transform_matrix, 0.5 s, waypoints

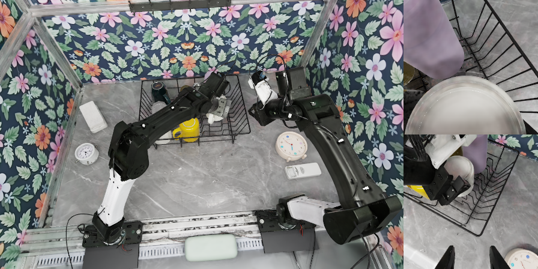R 293 -209 289, 60 31 -74, 47 -88 1, 37. L 423 -97 171, 58 -30 -76, -46 -89 -1, 86. Camera -162 -8 885, 53 -3 -85, -8 -100 -2
right matrix: 0.648 0.471 0.599 0.293 0.350 -0.882 0.314 -0.209 0.676 0.006 -0.736 0.289; gripper: 0.037
left matrix: 0.669 -0.459 0.585 0.423 -0.351 -0.888 -0.296 -0.097 0.656 -0.007 -0.755 0.171; gripper: 0.086

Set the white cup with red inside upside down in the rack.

right matrix: 0.655 0.472 0.590 0.293 0.348 -0.882 0.319 -0.208 0.671 -0.003 -0.741 0.287; gripper: 0.036
left matrix: 0.665 -0.456 0.592 0.423 -0.340 -0.890 -0.303 -0.098 0.665 0.000 -0.747 0.177; gripper: 0.044
